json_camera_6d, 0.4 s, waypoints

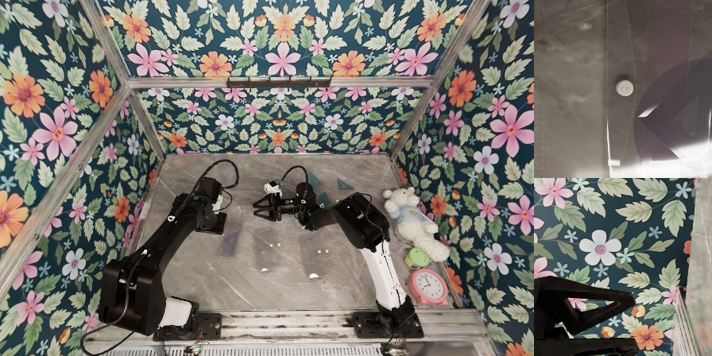R -39 114 898, -99 9 -6, 2 64 77, 50. L -179 171 848, 3 41 91, 99 11 -9, 45. Camera 902, -1 -62 -78
{"right": {"position": [-0.039, 0.114, 0.898], "rotation": [-0.109, -0.765, 0.635, 0.015, 0.637, 0.771], "gripper": 0.050}, "left": {"position": [-0.179, 0.171, 0.848], "rotation": [0.135, -0.905, 0.404, 0.990, 0.109, -0.087], "gripper": 0.045}}

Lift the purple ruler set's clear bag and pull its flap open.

{"right": {"position": [-0.039, 0.115, 0.898], "rotation": [-0.110, -0.767, 0.633, 0.016, 0.635, 0.772], "gripper": 0.050}, "left": {"position": [-0.176, 0.206, 0.946], "rotation": [0.153, -0.760, 0.631, 0.988, 0.120, -0.095], "gripper": 0.044}}
